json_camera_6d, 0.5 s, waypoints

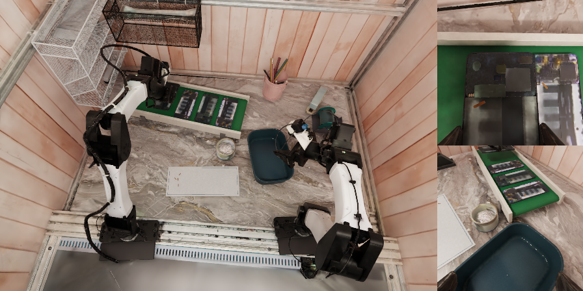R 225 -7 858, -68 -23 69, 62 -68 38, 92. L -220 -211 1050, 15 -4 99, 97 22 -14, 70. Camera 942, 0 -46 -89
{"right": {"position": [0.225, -0.007, 0.858], "rotation": [-0.384, -0.691, -0.613, 0.621, -0.684, 0.382], "gripper": 0.092}, "left": {"position": [-0.220, -0.211, 1.050], "rotation": [0.211, -0.975, -0.072, 0.966, 0.219, -0.136], "gripper": 0.070}}

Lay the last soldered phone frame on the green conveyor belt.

{"right": {"position": [0.225, -0.007, 0.858], "rotation": [-0.384, -0.690, -0.613, 0.620, -0.685, 0.383], "gripper": 0.093}, "left": {"position": [-0.226, -0.226, 1.054], "rotation": [0.217, -0.967, -0.136, 0.966, 0.233, -0.113], "gripper": 0.057}}
